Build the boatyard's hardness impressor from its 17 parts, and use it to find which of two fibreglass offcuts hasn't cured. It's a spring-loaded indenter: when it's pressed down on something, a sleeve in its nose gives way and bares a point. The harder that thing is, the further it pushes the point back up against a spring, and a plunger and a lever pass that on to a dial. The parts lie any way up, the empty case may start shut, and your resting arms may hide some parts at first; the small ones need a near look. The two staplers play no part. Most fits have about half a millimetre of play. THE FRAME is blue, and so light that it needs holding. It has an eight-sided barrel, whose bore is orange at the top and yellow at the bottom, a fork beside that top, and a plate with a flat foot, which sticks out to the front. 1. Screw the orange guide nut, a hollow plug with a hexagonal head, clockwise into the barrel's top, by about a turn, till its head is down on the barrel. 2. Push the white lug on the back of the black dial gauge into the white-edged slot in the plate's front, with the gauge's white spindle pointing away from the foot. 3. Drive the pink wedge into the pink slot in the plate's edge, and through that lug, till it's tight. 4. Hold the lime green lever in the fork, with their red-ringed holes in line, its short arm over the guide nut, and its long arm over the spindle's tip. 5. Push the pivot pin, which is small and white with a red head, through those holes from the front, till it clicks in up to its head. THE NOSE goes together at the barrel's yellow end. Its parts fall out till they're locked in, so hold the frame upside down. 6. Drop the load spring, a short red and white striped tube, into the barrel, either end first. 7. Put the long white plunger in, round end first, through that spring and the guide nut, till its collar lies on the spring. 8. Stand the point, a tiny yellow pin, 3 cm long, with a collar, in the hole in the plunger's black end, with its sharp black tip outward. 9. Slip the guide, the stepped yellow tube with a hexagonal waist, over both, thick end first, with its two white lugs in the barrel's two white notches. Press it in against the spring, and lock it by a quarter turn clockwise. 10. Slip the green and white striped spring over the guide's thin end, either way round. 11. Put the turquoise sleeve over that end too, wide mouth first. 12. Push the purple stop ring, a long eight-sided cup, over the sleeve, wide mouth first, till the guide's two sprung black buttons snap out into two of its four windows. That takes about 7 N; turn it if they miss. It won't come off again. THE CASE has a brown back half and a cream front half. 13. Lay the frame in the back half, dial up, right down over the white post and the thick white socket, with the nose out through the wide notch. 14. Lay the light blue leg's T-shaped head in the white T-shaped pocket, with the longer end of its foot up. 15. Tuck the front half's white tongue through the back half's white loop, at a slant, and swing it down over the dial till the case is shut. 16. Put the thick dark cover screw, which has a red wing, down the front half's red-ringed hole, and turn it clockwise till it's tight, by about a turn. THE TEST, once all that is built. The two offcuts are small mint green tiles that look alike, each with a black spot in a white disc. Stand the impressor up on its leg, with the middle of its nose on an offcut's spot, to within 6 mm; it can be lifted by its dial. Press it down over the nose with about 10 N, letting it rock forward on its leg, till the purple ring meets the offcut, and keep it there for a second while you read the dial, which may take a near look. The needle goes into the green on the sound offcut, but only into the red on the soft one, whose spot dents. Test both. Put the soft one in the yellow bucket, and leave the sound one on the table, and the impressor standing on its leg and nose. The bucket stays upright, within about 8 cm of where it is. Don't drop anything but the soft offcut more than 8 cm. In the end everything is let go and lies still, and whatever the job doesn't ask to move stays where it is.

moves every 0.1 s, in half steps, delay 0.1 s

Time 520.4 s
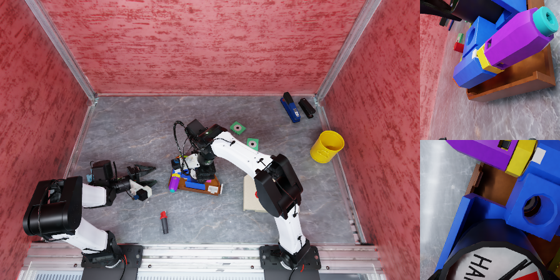C560 R492715338474596492477502597068 L450721338584532543498582443059

R499504502
hold
hold
hold
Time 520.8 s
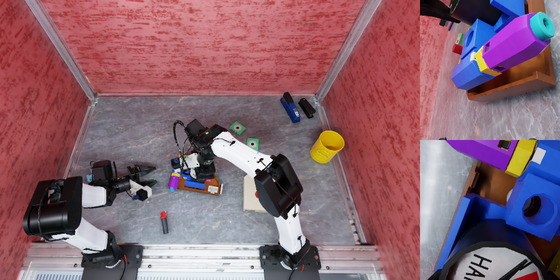C560 R491715338474596493477501597068 L450721338584532543498582443059

hold
R499504498
R501504496
R498504494
R498504492
R497500497
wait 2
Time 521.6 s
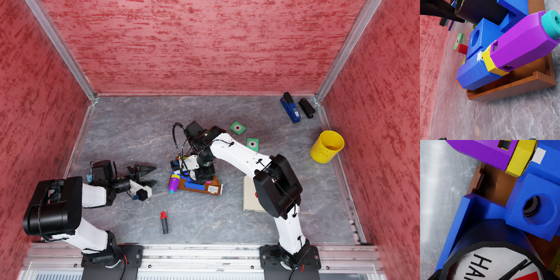C560 R491716337474596493477501597068 L450721338584532543498582443059

hold
R500500500
R502504499
R500506500
R500504500498500501490
hold
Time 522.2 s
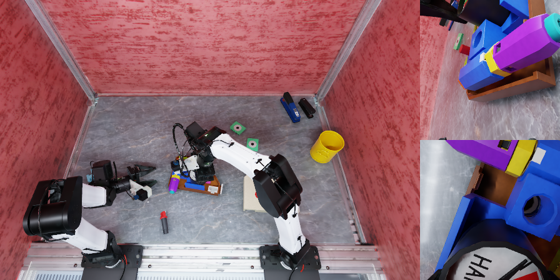C560 R491717337474596493477501597068 L450721338584532543498582443059

R500502500
R500504500
R498506501
R500506500
R500506500
R500506500
R500506500
R500506500
R500504500
R500504500
R500504500
R499504498
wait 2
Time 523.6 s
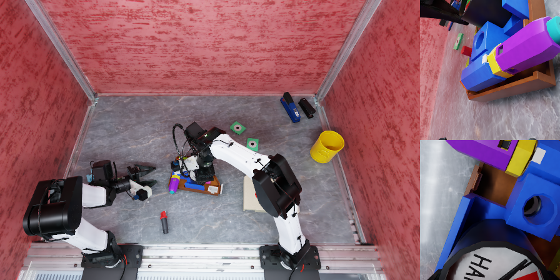C560 R491718337474596493477501597068 L450721338584532543498582443059

hold
R499502498
R500506500
R500510500
R499512498500502500490
R499514496
R499514498
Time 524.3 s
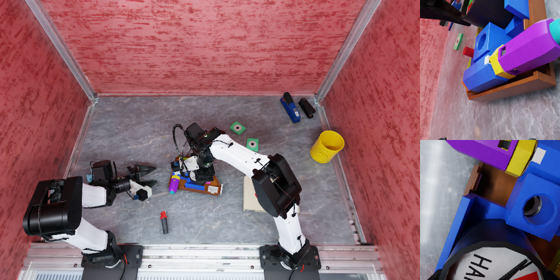C560 R491719337474596492477502597068 L450721338584532543498582443059

R500510500
R500510500
R500508500
R502508499
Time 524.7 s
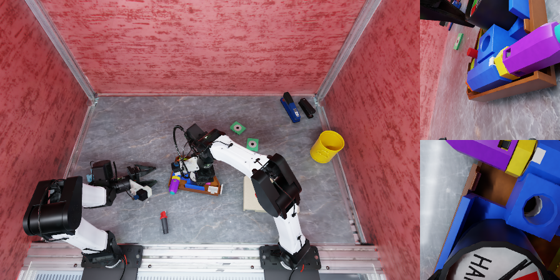C560 R491720337474596493477501597068 L450721338584532543498582443059

R502508499
R502508499
R502508499
R502508499
R502508499
R502508499
R502508499
R502508499
R502504499 L485496506487490498500
R500498500 L470490513476480496500
L457486516465470493500
L450488514457464494500
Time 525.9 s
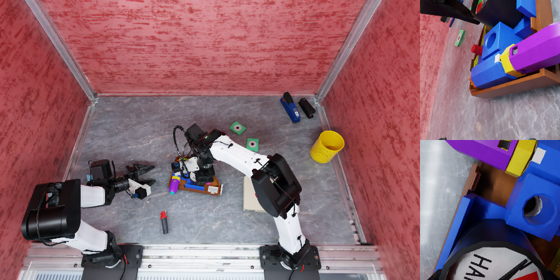C560 R491720337474596493477501597068 L448719340583533546501580440059

L452494505450462491494
L452498499447462490494
L452498493445462489495
L451498489444460487500
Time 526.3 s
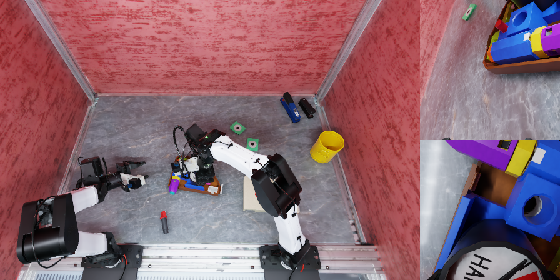C560 R491720337474596493477501597068 L441714342575539553515569429053

L454496484446460486500
L457498481446460484500
L457500481448460484495
L458502483448460484495
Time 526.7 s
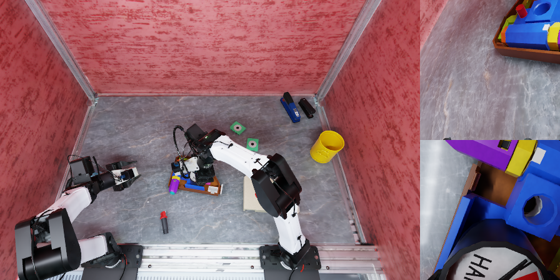C560 R491720337474596493477501597068 L434711341567547558533552421052

L455504488450458485495
L456506492452458485500
L453508495454458486500
L451510497456456485500
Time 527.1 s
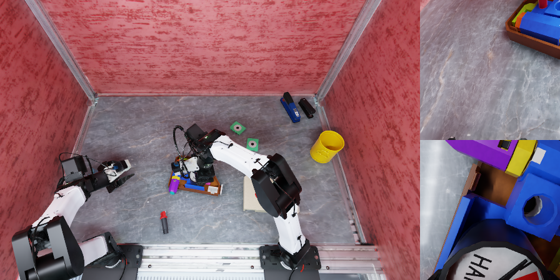C560 R491720337474596493478501597068 L427710340559555559551532420046

L451508497456456485495
L451508497458456485495
R501500502500498500514 L451508495458454485495
R501500502502498501513 L450510493458454485500
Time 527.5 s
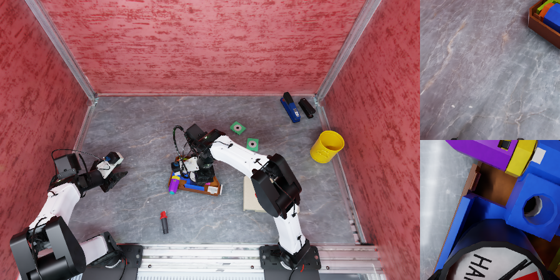C560 R491720337474596493478502598068 L420710341550562560568514428042

R505484505502498501512 L450512491458454485500
R516472506 L450510491460452484500
R533448505499502502500 L451510489463454486500
R546428501496504507500 L454510486463454486500
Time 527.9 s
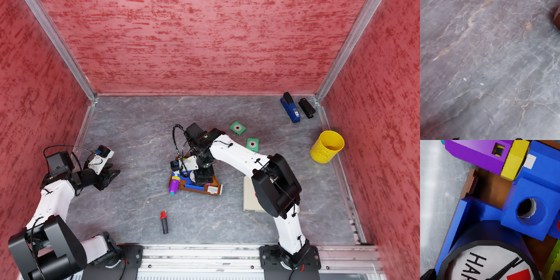C560 R490718337473596493479501598080 L413710340542569559583498444040

R549432498496504507500 L463510488470464488500
R563440488495508520500 L461510488470464488494
R570456474494512529500 L459510489470460488494
R585474461492516538500 L454508490467454487494
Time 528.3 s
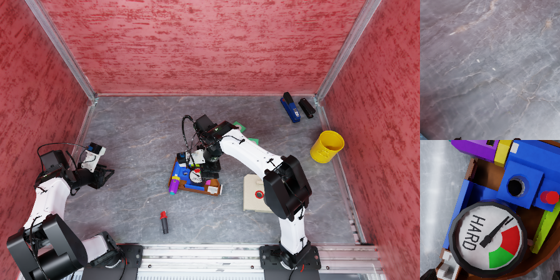C560 R497710338466594492485503599080 L407710339535574557591487461037

R582480468496520545500 L452506491467452487500
R573482473502518549500 L448508492465450487500
R566482477507518552500 L448508492465450487500
R564486476511516553500 L448510492465450487495
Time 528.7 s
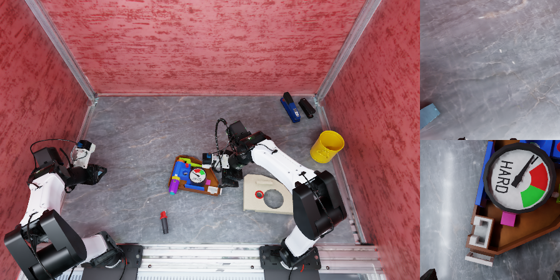C560 R513708332449585493499508600080 L401709339527580553596478484033

R563490474515516554500 L447508490467448487495
R563500472521514552500 L449510488468448488500
R561508474525514551500 L449510488468448488500
R537504483523506537500 L461510488475462493500
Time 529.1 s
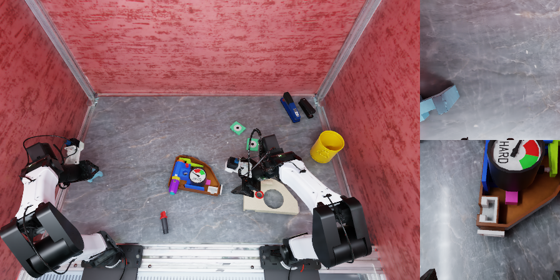C560 R526710327429571504512506599080 L394709338520585548595471510029

R532506487524504533500 L465510487477464494500
R528508488527504530500 L467510487477466494500
R538516479525508528500 L466508489479468493500
R528512482521504521500 L471508492482474497500
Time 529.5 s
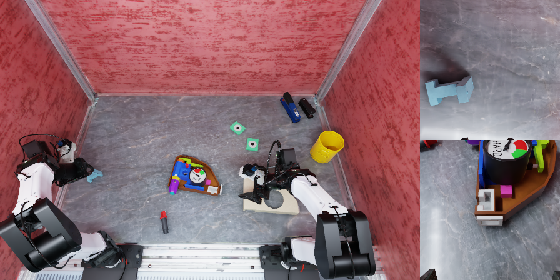C560 R533713324420558514519503598080 L389708338516589543591470529029

R519504486522502519500 L477516494485478498500
R515504487523502516500 L484522496487484498500
R517510480518504513500 L485526500489486499500
R513508482518502512500 L486524502489488499500
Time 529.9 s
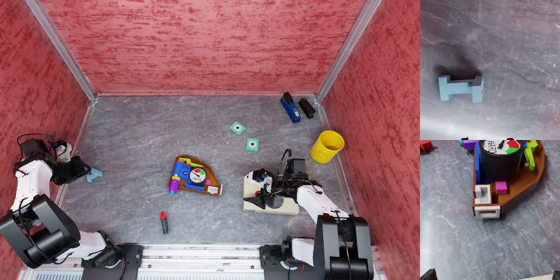C560 R537714323416549522524498597080 L387710337514591540587470539029

R512504484517502510500 L488522503492490500500
R512506484515502510500 L487522504492490500500
R513508482515502508500 L487522506494492502500
R512508482513502509500 L489522505494492502500
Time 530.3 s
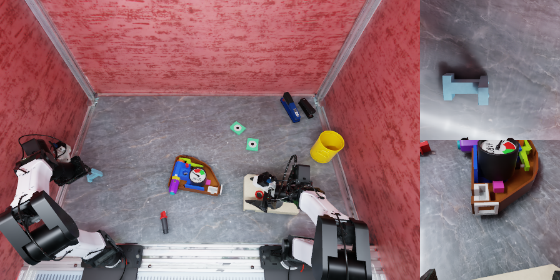C560 R539715322414544527527495596080 L386711337513592538585470544029

R506506484510500505500 L491520505494494502500
R502506485507498504500 L492518502494496502500
R499506488507498502500 L494516500494498502500
R501506487 L495516497494498502500
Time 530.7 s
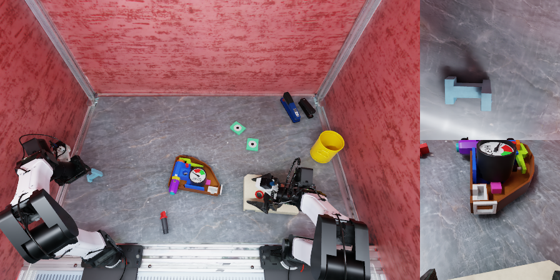C560 R540715321414541529528492596080 L385712338512592538584470546029

R500508485 L495516497494500502500
R500508485 L495516497494500502500
R501506487 L498514499
R501500496 L498508499
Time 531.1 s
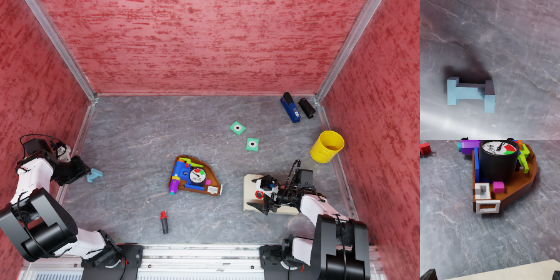C560 R540716320413540529528492596080 L385713338511592537583471547029

hold
hold
hold
hold
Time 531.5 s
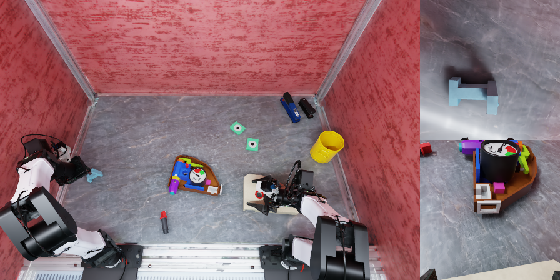C560 R540716320413540529528490596080 L384714338511593536584472547029

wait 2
L503518512500504500500
L504532520502506499500
L505536524502506499500
L505534519
L505526519
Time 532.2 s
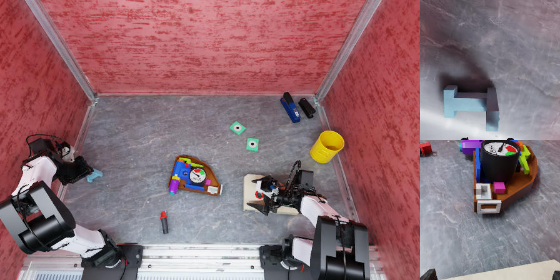C560 R540716320413540529528490596080 L385719340512593535584472545029

L505524517
L504522513502502499500
L503518510
L502516508
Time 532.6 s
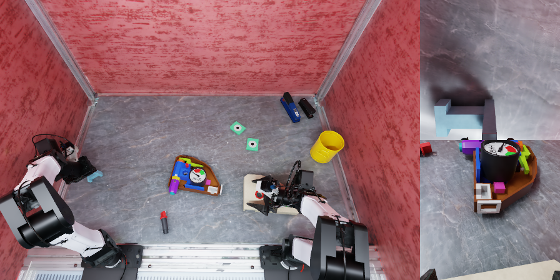C560 R540716320413540529528490596080 L385722342512593536585472544029

L504516507
L506518507
L505516505
L505512503
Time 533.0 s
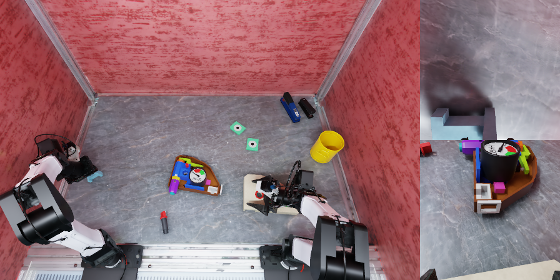C560 R540716320413540529528490596080 L385724344512592536586472543029

L504506501
L504504499
L504504499
L503504497
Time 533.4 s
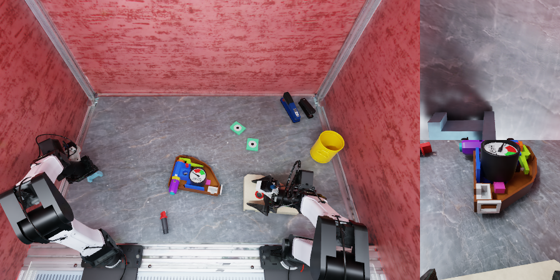C560 R540716320413540529528490596080 L385725344512592536586472543029

L503504497
L504504499
hold
hold
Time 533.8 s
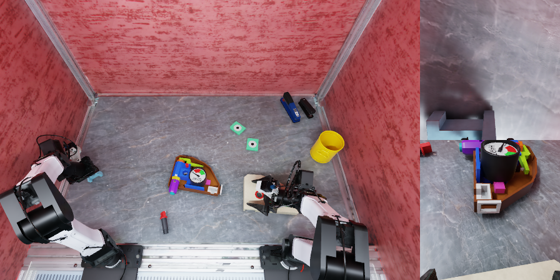C560 R540716320413540529528490596080 L386726344513592536585471544029

hold
hold
L500500500500500500472
L500500500500500500472
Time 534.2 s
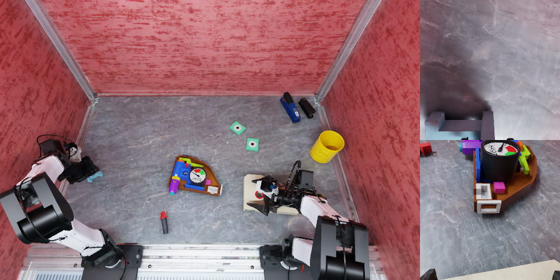C560 R540716320413540529528490596080 L386726344513592536585471544020

L500500500500500500490
L499500498500500500491
L499500498500500500491
L500500500500500500491
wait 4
L500484500
L500468500
L507448494501510504491
L512428490502522506491
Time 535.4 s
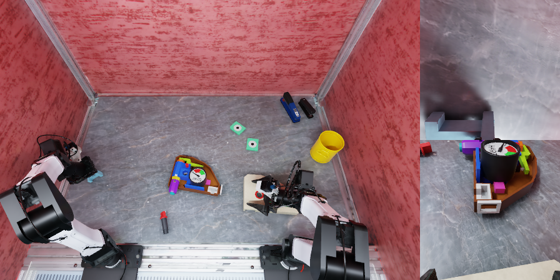C560 R540716320413540529528490596080 L386725343513593535585471544010

L521424486503536512491
L527428480504548513491
L535442471502554514491
L538450464501556512491
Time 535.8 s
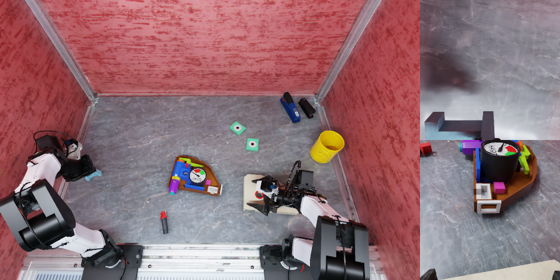C560 R540716320413540529528490596080 L389718341515593533592474531010

L536450465504558513491
L536448465504560513491
L536446465506560513491
L536448465505560511491
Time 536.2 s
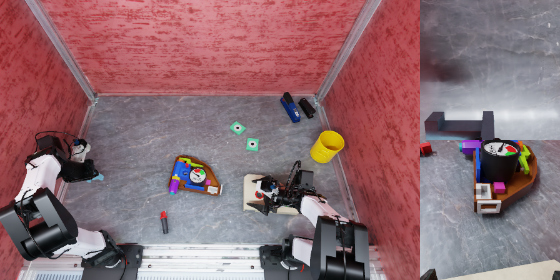C560 R540716320413540529528490596080 L395713336519594527597479506010

L535448463505560511491
L537448460507560509491
L538450458507562509491
L537450456507560509491
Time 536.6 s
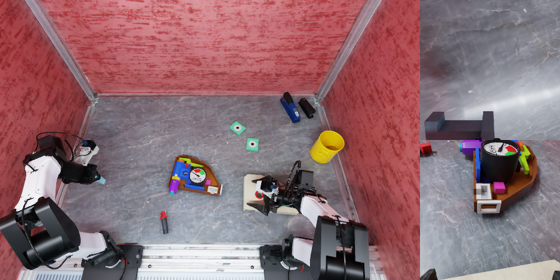C560 R540716320413540529528490596080 L400709330522595523596482480010

L539450455506562507491
L539450454506562507491
L540452451505560505491
L541454449507560504491
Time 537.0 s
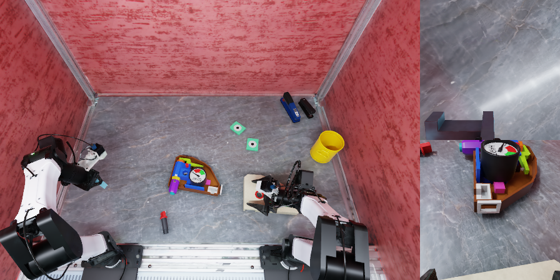C560 R540716320413540529528490596080 L406704324525595518587486454010

L553458454505560505491
L566460460505560503491
L581468471503556503491
L588474479504548505491
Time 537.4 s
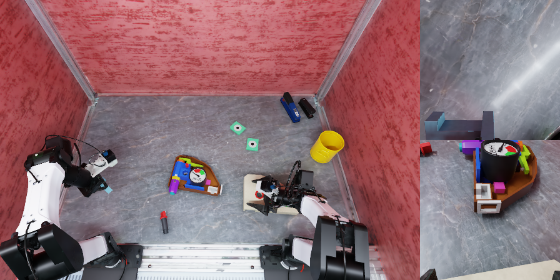C560 R540716320413540529528490596080 L414700319527595512570488430010

L581478485504538505491
L578484482502528506491
L576488480501520504491
L579490479502518506491
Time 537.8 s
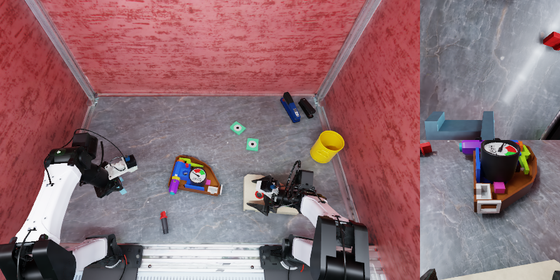C560 R540716320413540529528490596080 L429699317527596506551491414010

L582492474503516503491
L579494469505514503491
L576496468504512501491
L573494463506512500491
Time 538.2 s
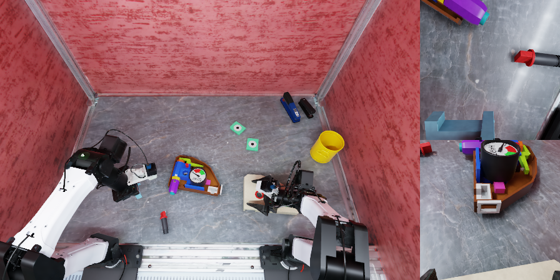C560 R540716320413540529528490596080 L444699312526597502536492407010

L570492461506512498491
L569492457506512498491
L569490457508512498491
L569492457507514496491
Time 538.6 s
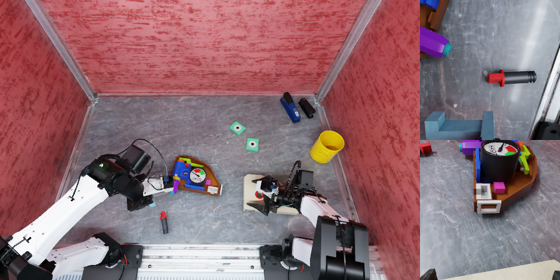C560 R540716320413540529528490596080 L457699305525597500524494403010

L570492459507514496491
L576492480507514494491
L583496499505514496491
L588494516505516496491
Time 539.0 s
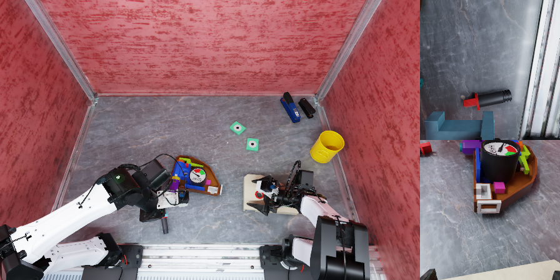C560 R540716320413540529528490596080 L468700297524597497510494401010

L591490536510516491491
L590490545509516489491
L586496552510516491491
L586504552510520491491
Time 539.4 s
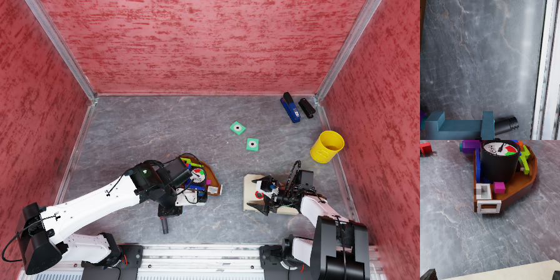C560 R540716320413540529528490596080 L481703301523597495503494400010

L586510552510522491491
L583512551510524491491
L581516552510524491491
L576518547508522491491
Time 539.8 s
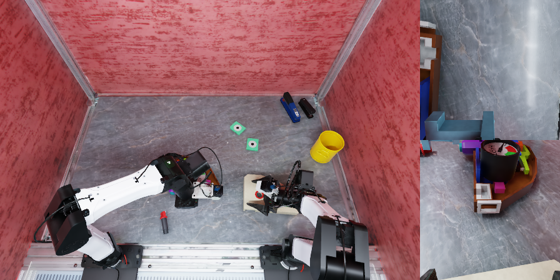C560 R540716320413540529528490596080 L492708309523597495495496400010

L568516541508520491491
L557510534506518492491
L545510525506516492491
L534508517506512492491
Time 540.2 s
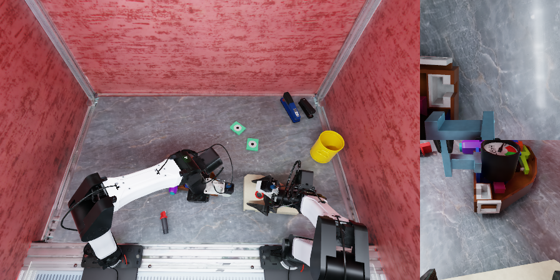C560 R540716320413540529528490596080 L500714315523597494488497401010

L526508511504510493491
L524506510504508493491
L518502505503508495491
L513506502501506496491
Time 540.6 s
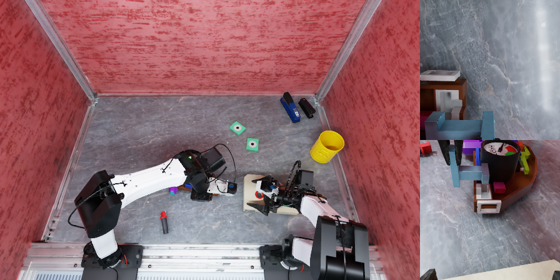C560 R540716320413540529528490596080 L503717317524597495485499401010

L511508501501506496491
L508512500501504496491
L506516498
L506514498
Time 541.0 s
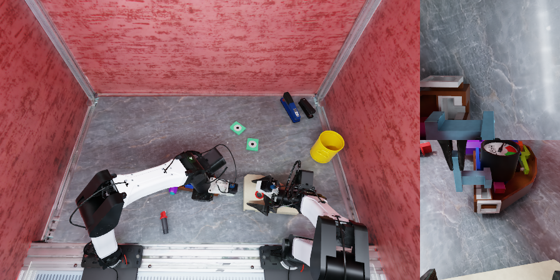C560 R540716320413540529528490596080 L504718317525597496485500401010

L508506498
L508502498
L506500498
L503500497
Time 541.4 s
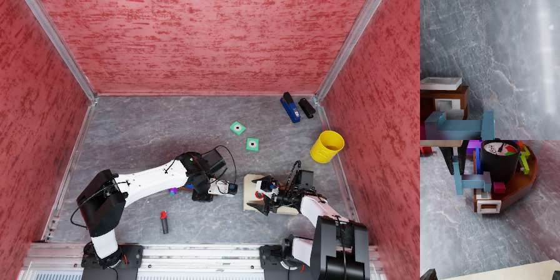C560 R540716320413540529528490596080 L504720317525597496485500401010

L503500495
L503500495
L503500495
L503500495
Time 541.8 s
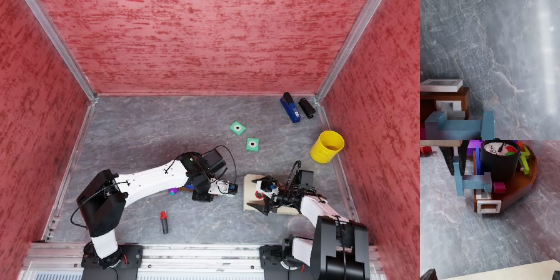C560 R540716320413540529528490596080 L504719317526597496484501401010

hold
hold
hold
hold
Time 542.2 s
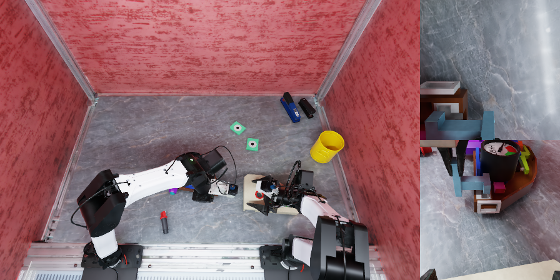C560 R540716320413540529528490596080 L505720317526596496483500401010

hold
L499506502501500498491
L497510503
L497510503501500496491
L499504504
L501498504
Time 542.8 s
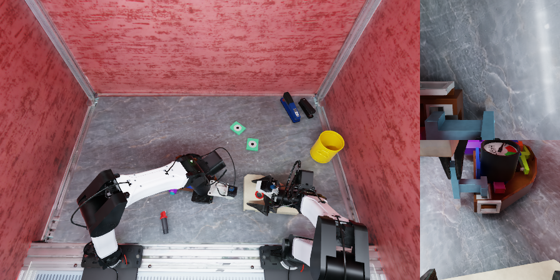C560 R540716320413540529528490596080 L504721316526596495482500402010

hold
hold
L499496502
L499494502
